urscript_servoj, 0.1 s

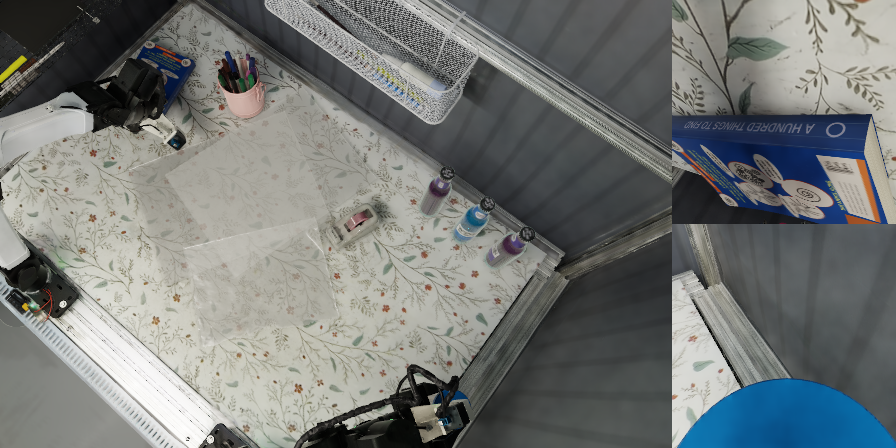R joints -35 69 45 -1 0 -1, 329 -521 211, 75 -49 -44, -55 -84 0, 59. L joints -1 110 79 -33 -22 101, 454 362 84, 41 37 -83, -91 20 -36, 12. Camera 244 -343 1120, 23 18 -96, 62 -78 0
servoj([-0.6038, 1.2054, 0.7774, -0.0210, 0.0027, -0.0120]) # right
rq_move(94) # right
servoj([-0.0168, 1.9216, 1.3777, -0.5723, -0.3820, 1.7689]) # left
rq_move(221) # left

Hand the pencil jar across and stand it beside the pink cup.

servoj([-0.6047, 1.2081, 0.7788, 0.0022, 0.0003, -0.0098]) # right
rq_move(205) # right
servoj([-0.0010, 1.8729, 1.2825, -0.4524, -0.4126, 1.9211]) # left
rq_move(255) # left
